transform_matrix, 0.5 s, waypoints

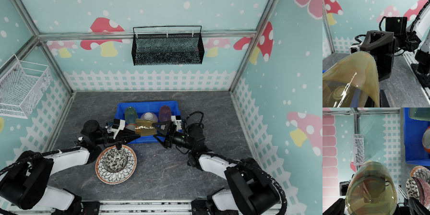R 279 -47 224, 38 92 -2, -2 -1 -100, 87. L 254 33 230, 8 -100 0, -100 -8 0, 4. Camera -127 -69 884, 64 0 -77, -1 -100 0
right matrix: 0.923 -0.016 0.385 0.279 -0.385 -0.011 0.923 -0.047 -0.010 -1.000 -0.017 0.224; gripper: 0.087
left matrix: -0.004 -0.997 0.076 0.254 0.002 -0.076 -0.997 0.033 1.000 -0.004 0.002 0.230; gripper: 0.004

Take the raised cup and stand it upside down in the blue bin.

right matrix: 0.922 0.003 0.388 0.288 -0.388 0.003 0.922 -0.043 0.002 -1.000 0.004 0.232; gripper: 0.088
left matrix: -0.004 -0.997 0.079 0.254 0.002 -0.079 -0.997 0.033 1.000 -0.004 0.003 0.230; gripper: 0.000
